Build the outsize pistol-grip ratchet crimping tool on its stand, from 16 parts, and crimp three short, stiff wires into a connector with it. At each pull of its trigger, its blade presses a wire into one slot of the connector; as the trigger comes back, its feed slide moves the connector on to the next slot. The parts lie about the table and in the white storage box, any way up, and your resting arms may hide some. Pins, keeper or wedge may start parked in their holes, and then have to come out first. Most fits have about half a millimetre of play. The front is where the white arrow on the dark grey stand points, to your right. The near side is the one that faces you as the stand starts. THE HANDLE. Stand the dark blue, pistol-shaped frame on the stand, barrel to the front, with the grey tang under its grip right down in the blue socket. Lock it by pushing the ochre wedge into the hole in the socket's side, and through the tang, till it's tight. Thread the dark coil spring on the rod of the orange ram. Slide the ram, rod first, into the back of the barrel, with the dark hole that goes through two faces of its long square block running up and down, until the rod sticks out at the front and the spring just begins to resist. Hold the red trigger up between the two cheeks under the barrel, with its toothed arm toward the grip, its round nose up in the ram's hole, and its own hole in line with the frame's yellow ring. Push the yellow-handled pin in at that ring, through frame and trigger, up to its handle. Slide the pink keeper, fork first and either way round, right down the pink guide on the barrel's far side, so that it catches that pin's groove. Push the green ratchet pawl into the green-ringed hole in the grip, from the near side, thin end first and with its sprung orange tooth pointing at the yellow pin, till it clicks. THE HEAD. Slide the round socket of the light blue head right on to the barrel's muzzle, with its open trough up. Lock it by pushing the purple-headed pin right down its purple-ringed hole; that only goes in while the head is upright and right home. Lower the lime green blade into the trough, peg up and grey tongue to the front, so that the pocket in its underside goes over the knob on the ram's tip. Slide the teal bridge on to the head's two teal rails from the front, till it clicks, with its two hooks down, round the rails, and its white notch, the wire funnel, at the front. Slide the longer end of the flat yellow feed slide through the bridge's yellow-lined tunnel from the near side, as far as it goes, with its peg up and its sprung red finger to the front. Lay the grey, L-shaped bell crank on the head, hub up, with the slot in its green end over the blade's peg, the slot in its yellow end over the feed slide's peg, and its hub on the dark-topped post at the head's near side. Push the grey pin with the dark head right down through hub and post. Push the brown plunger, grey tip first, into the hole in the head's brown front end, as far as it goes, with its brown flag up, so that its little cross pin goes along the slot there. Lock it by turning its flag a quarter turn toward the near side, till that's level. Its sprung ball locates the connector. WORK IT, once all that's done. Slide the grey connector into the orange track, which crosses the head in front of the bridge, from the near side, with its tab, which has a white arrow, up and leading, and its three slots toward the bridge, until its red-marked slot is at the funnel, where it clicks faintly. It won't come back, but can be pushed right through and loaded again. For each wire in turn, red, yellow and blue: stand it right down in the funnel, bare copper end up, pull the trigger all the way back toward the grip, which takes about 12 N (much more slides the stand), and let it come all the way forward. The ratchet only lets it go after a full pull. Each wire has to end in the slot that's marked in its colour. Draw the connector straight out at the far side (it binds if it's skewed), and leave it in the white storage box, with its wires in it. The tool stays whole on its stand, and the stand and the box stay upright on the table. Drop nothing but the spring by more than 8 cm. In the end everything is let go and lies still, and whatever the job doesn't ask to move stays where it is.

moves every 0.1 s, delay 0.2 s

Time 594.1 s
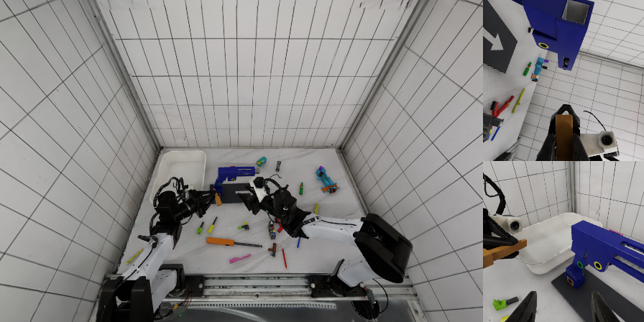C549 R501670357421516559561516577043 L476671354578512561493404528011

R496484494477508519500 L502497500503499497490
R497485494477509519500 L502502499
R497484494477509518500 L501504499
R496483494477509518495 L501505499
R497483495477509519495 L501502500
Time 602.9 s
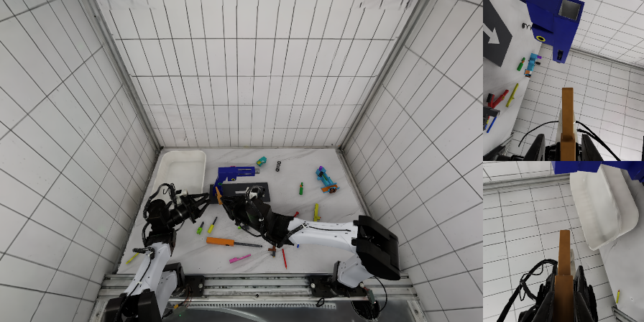C549 R482665345424525560512596475015 L469669349578507562489404525027

hold
R504509497502500492490 L495502503494498503500
R507517495505500484490 L490505505489496506500
R505525497508500477490 L486499509486494508500
R502527502510501474490 L484493512487494510500
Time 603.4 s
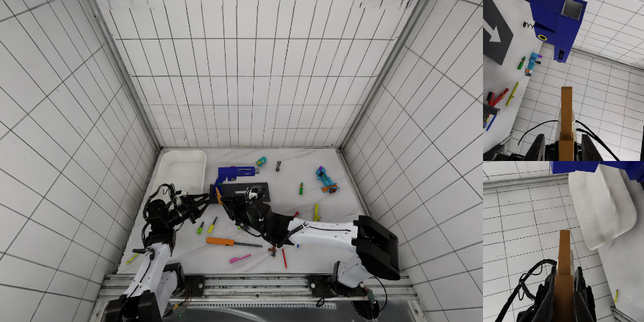C549 R483667344425528560517596475015 L468669349578511562489405530027

R497528504511501473490 L481493513485492511500
R496532506512501472490 L478496514482491512500
R498535506512501471490 L475497515479489514500
R499534506512502471490 L473496515478489515500
R499530506511502473490 L474491516481489514500
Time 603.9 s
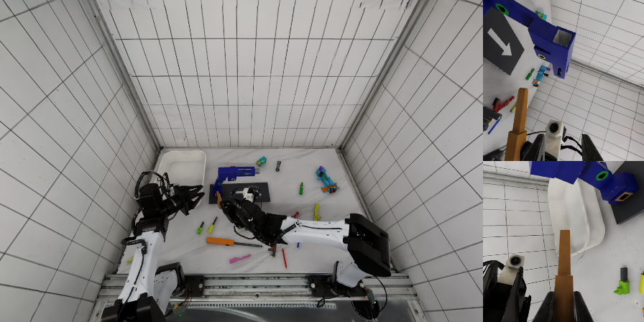C549 R481679346436544563547587487016 L460660356568530566497410544027

R500527506511502474490 L475488517484490513500
R502523505509502478490 L480490514488493511500
R502524505510502476490 L487498507491495508500
R501527505510502475490 L492505500493497506500
R500530506511501472490 L496508497495498504500
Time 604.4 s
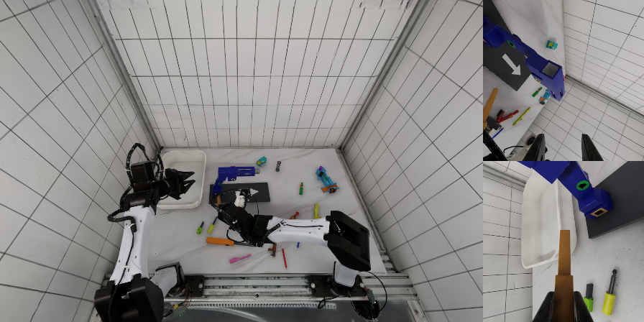C549 R479687348448552568566575493016 L453653363558545567502416554027

R501533506511501471490 L497504499497499503500
R502532506512502470490 L497501501498499503500
R502531506512502470490 L497501501499500503500
R503530505512502469490 L498500501
R504530506512502469490
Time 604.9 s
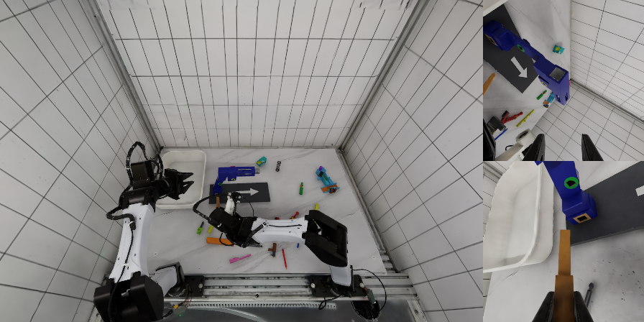C549 R475698350464557574585553501016 L452655362556549566503419558027

R505530506512502468490
R506530506512502468490
R503530504512501470490
R502527503511500473490
R503521502509500478490
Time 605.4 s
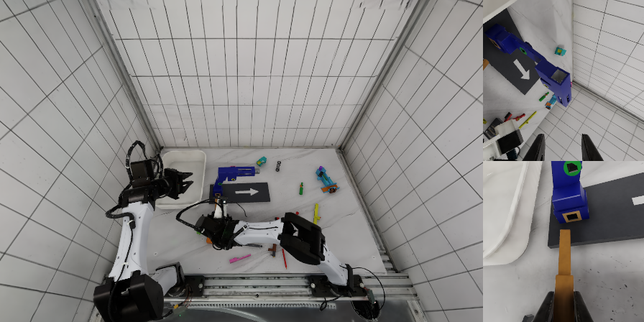C549 R472709353482557580597524505016 L452655362556551566505419558027

R506513506507501483490
R507506510506502488490
R507504513505502490490
R508505512505502491490
R510507513504502492490
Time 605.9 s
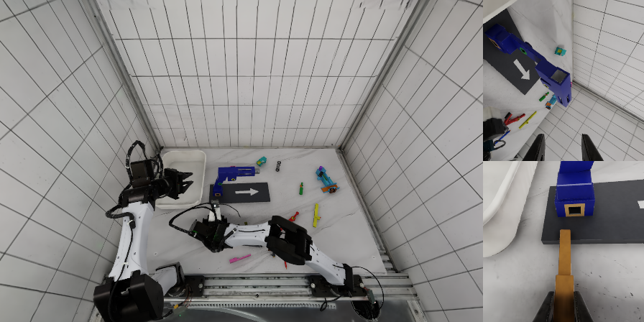C549 R469714354488555583599510508015 L452655362556551566505419558027

R511508513504503492490
R509507513504503493490
R507506513504503493490
R507506509504502494490
R508505506503502494490
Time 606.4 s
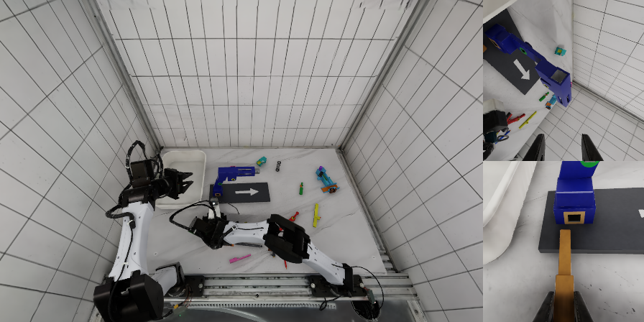C549 R470715358490554583600506508015 L452655362556551566505419558027

R508505504503502494490
R508505504503502495490
R508505504503502495490
R508505503503503495490
R507505503503502496490
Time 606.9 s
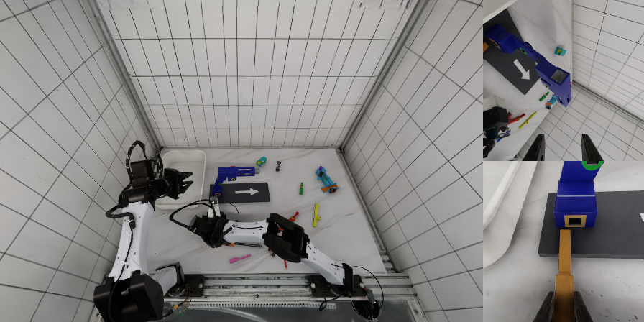C549 R470715359491554584600505508015 L452655362556551566505419558027

R506503502502502497490
R504500501
R502500500
R502500500
hold
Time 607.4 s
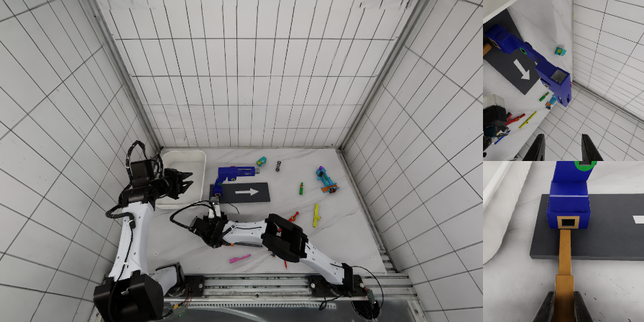C549 R471716360494552586600501506015 L452655362556551566505419558027

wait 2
R500501502
R501501505500500499490
R501501507
R500501505
R498501502
R496500500
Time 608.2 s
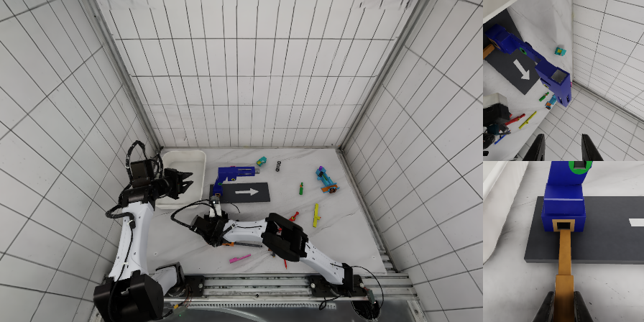C549 R473716361496552586600500505015 L452655362556550566505419558027

R496500499
R496500500
R496499500
R496499499
R497499499
R498500499
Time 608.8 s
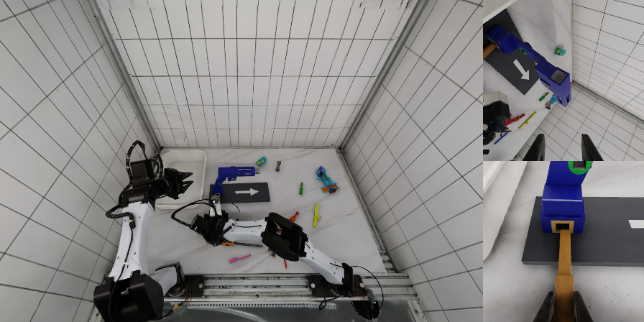C549 R472716362496551586600499505015 L452655362556550566505419558027

hold
hold
R499500501
R499500501
R498500502
R498500502
R499500502
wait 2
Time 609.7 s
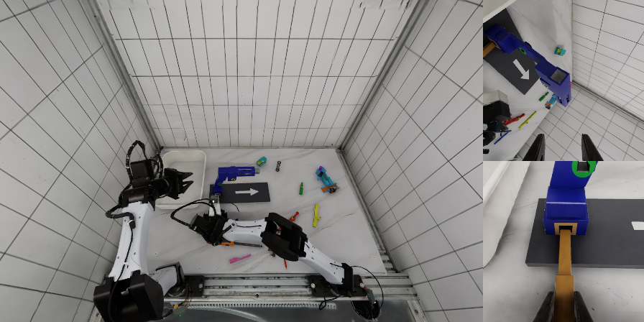C549 R472716362495551586600500505015 L452655362556550566505419558027

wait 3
R500501502
R500501502
R500500503
R499500504
R499501503
R500501502
hold
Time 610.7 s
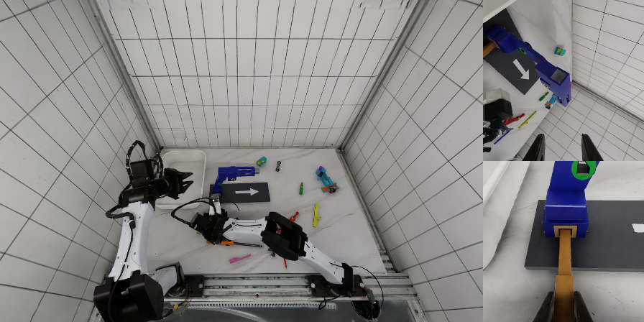C549 R472716363495551586600500505015 L452655362556550566505419558027

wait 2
R499501506
R498501513500499499490
R498501519
R498500522
R498500522
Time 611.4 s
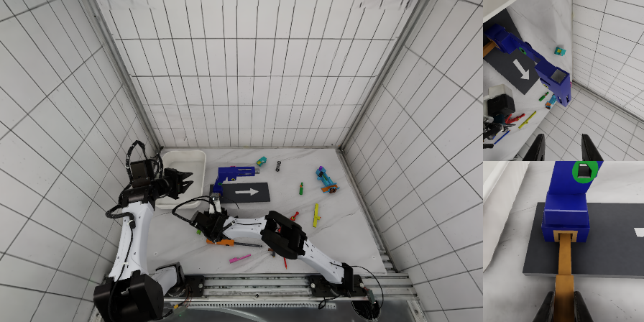C549 R472716366496551586600499506015 L452655362556550566505419558027

R498500519
R498501513
R499501510
R498501511
R498501513
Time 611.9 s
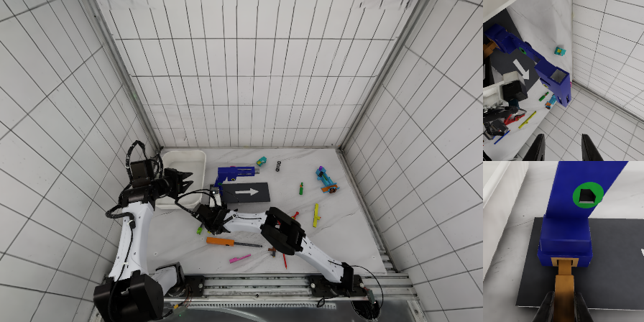C549 R471716373496551586600499506015 L452655362556550566505419558027

R498501514
R498500514
R498500513500500502490
R499500511
R499500509
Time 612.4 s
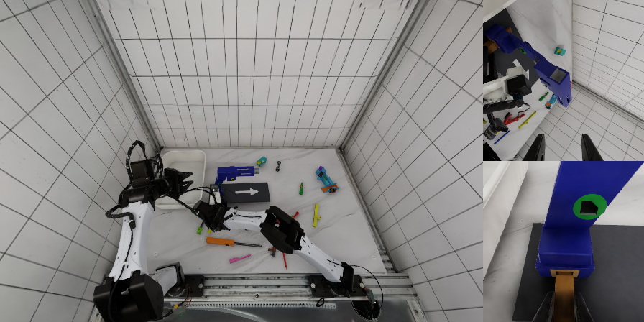C549 R471716376496551586600498506015 L452655362556550566505419558027

R499501509
R499501509
R499500509
R499501508
R498501508
R498500508
R498500508
R498500508
R498501508
R498501507
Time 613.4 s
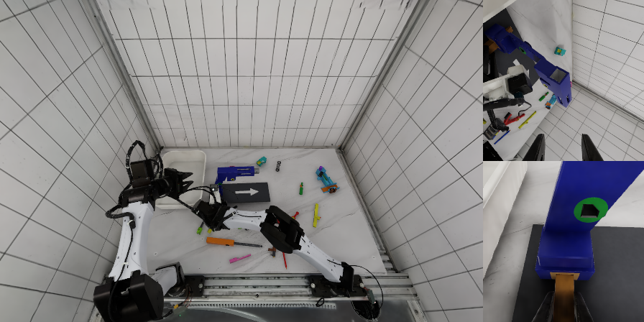C549 R471716376496552586600497506015 L452655362556550566505419558027

R498501507
R498500508
R499500508
R498500505500500502490
R498500502
R498501499500499501490
R498501499500499501522
R498501500500499501522
R498501499500500501517
R500502496
R499502492
R499501491
R500501493
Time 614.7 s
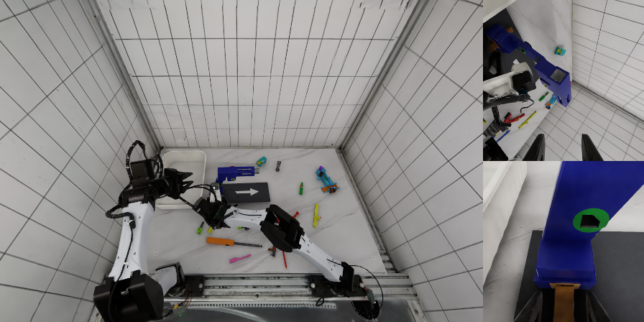C549 R471716378495551586600500506036 L452655362556550566505419558027

R501501495
R501500495
R500500496
R500499497
R501499499
R501498501
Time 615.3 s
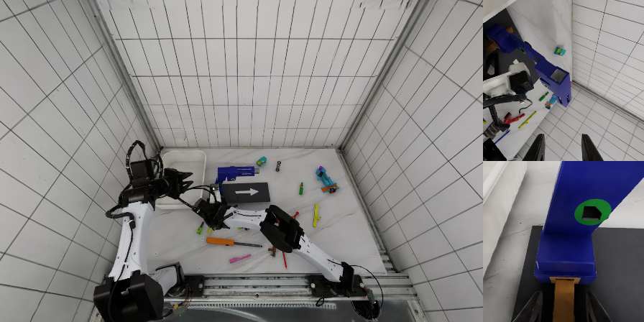C549 R471717377496552585600498506036 L452655362556550566505419558027

R502498501
R501498501
R501498501
R501498501
R501498501
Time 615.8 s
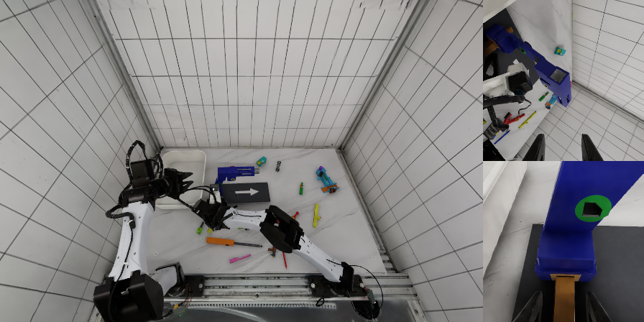C549 R471717377496552585600498506036 L452655362556550566505419558027

R502494492 L502504497504506503500
R503489483 L504507493509513506500
R503484475 L506514489513518509500
R499474471 L505521486514521511500
R512468480500501502500 L505523486512520511500
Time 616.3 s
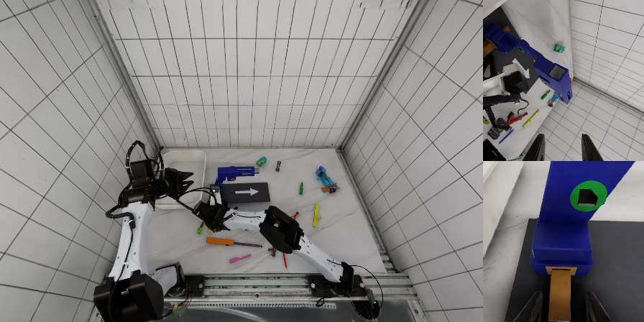C549 R472718373498552585600496505036 L453655362559548564512415552027

R529467491499503503500 L505519486512519510500
R543469500499505502500 L505521486510518508500
R535473505500504503500 L504520487506514506500
R533474508500504503500 L504521487505513505500
R535476507499504503500 L504520486505514506500
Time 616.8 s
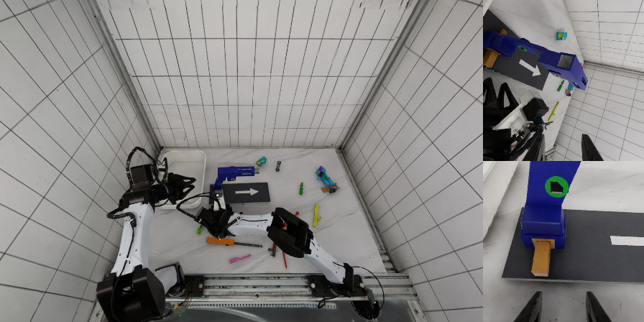C549 R481711367500554584600495504036 L454660358567546558532411534027

R540475506498504503500 L504523484506515506500
R530476506499504504500 L503520486504512504500
R529475507499503505500 L504520485504512504500
R532479506498503503500 L504520485505513505500
R540480506496503502500 L504522484505515505500
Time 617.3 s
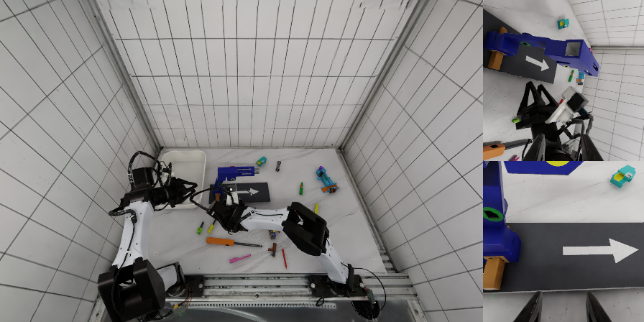C549 R496704369505554584600495497036 L455665356572547552544412518027

R530481507497502503500 L504520485503512504500
R531480507497502502500 L504519484504512504500
R533482506496501501500 L505518483505513504500
R539483506495502500500 L505520483505515504500
R532484506496501500500 L504518485503512503500
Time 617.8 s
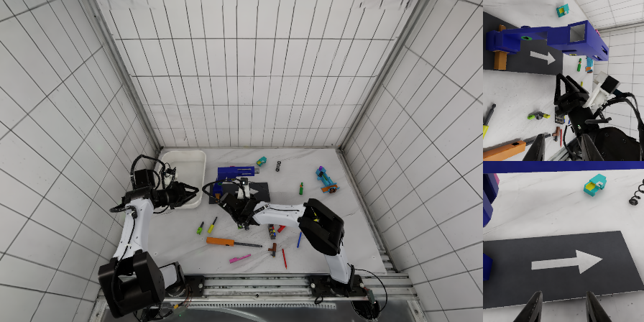C549 R508699372509555583600496492036 L456669353575548546552415504027

R531483507496501500500 L504517484503512503500
R532484507495501500500 L505515483505513503500
R538484508494502499500 L506517483505514503500
R531486507495501500500 L505515485503511502500
R530485508495501500500 L505515484503511502505
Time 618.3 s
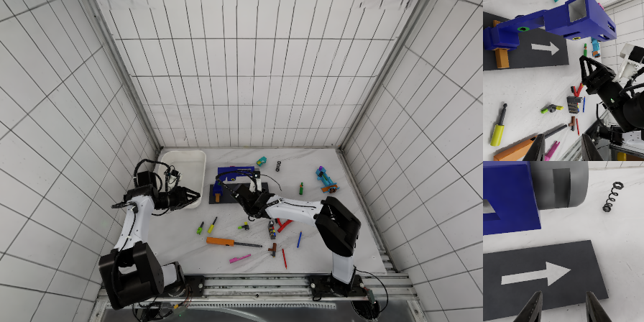C549 R522693377515557580599496485036 L457673351578550538558419488027

R530486509494501500500 L505516483503512503505
R535483513493502500500 L506518482503514504500
R529484510495501500500 L505517484501511503500
R525479513496501501500 L505517483502511503500
R522475516496502502500 L505518483502512504500
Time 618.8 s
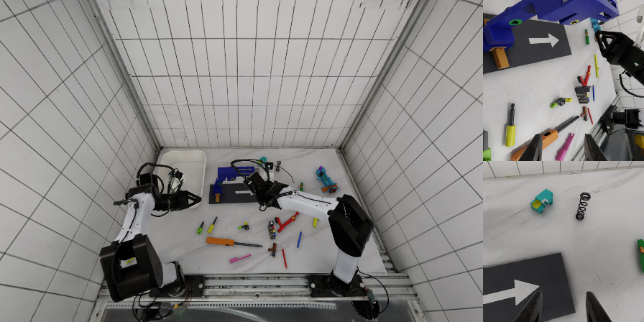C549 R536689382522561576597493477036 L458677349580551532559424474031

R525472522496503503500 L505521481502514506500
R522476518497503503500 L505519482500511505500
R517481520497502502500 L505518481501511505500
R511482523497502502500 L505518481501512505500
R509478531498503503500 L505520480501514506500
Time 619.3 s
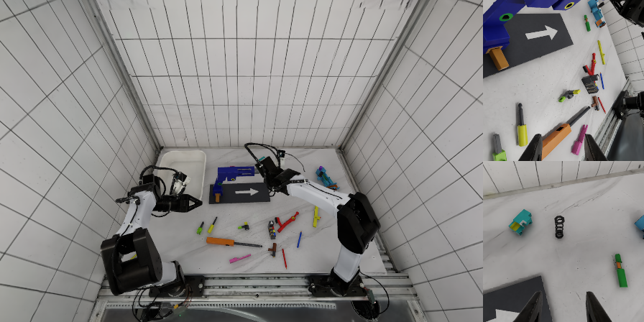C549 R546679391527562573595495470036 L458680347580554527560432458031

R509487527497503502500 L505519481500512505500
R507499514495500501500 L505521478502514506500
R502506502495498500500 L506524476504517507500
R499507498495497500500 L507527474505521509506
R497505499496497500500 L507528473505522510506
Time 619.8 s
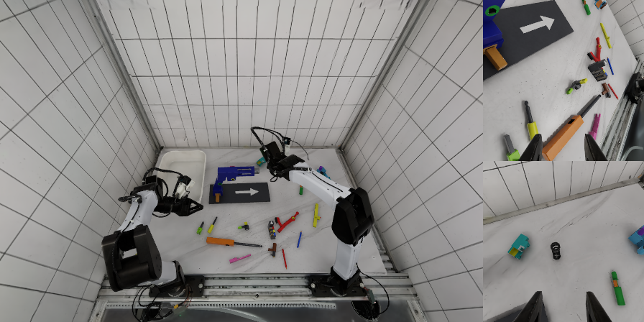C549 R548673399529562572593497465036 L459684345579558521558441444031

R497504500497497501500 L506528473506523511500
R497504501498497501500 L505528472507523511500
R497503501498498501500 L504528473507523511500
R498502501 L504528474508523511500
L503528475508523511500
